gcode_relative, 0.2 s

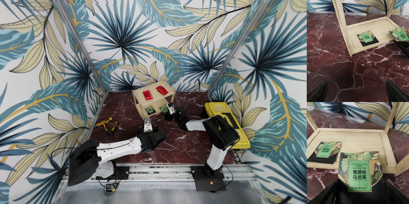R 436 -75 66, 75 48 -46, 54 -84 0, 75. L 260 88 134, 84 12 -54, 13 -99 -1, 92. Camera -37 59 797, 62 -2 -78, -1 -100 2

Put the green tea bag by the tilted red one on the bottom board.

T1 G91 G1 X16.6 Y12.3 Z-3.6 A0.0 B-0.2 C-0.1 S69.7
T2 G91 G1 X0.0 Y0.0 Z0.0 A0.0 B0.0 C0.0 S93.2
